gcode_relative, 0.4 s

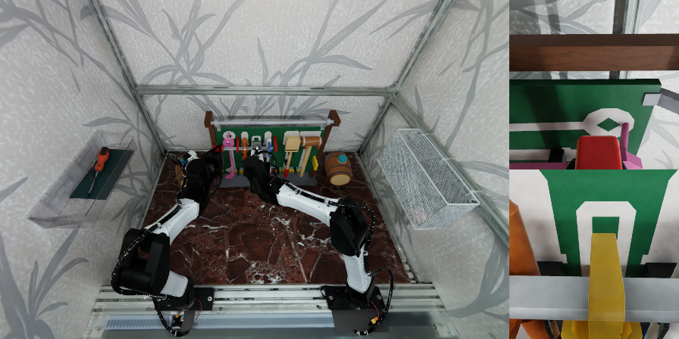R 470 51 252, 97 3 -25, 3 -100 -1, 32. L 464 195 301, 97 -23 0, 0 0 100, 20. Camera -116 67 883, 64 -1 -77, -1 -100 1

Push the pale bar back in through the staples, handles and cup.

T1 G91 G1 X0.3 Y-0.1 Z0.3 A0.3 B0.1 C-0.1 S0.0
T2 G91 G1 X1.3 Y-9.8 Z-1.0 A0.0 B0.0 C0.8 S0.0
